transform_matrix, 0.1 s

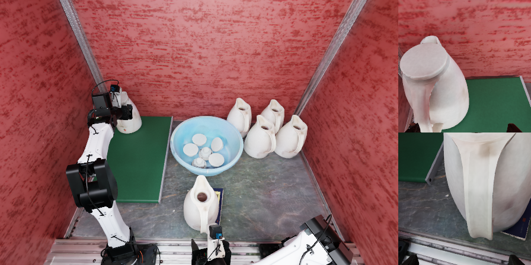R 15 27 178, 78 28 -56, 21 -96 -19, 67. L 557 398 285, 90 -1 -44, -4 -100 -5, 67. Camera -125 66 867, 67 -3 -74, -2 -100 3
right matrix: 0.587 0.206 0.783 0.015 -0.035 -0.960 0.278 0.027 0.809 -0.190 -0.556 0.178; gripper: 0.067
left matrix: 0.435 -0.038 0.899 0.557 -0.061 -0.998 -0.013 0.398 0.898 -0.049 -0.437 0.285; gripper: 0.067

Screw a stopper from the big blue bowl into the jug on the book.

right matrix: 0.608 0.194 0.770 0.014 -0.030 -0.963 0.267 0.020 0.794 -0.186 -0.579 0.171; gripper: 0.068
left matrix: 0.556 -0.013 0.831 0.546 -0.009 -1.000 -0.009 0.388 0.831 -0.003 -0.556 0.244; gripper: 0.068
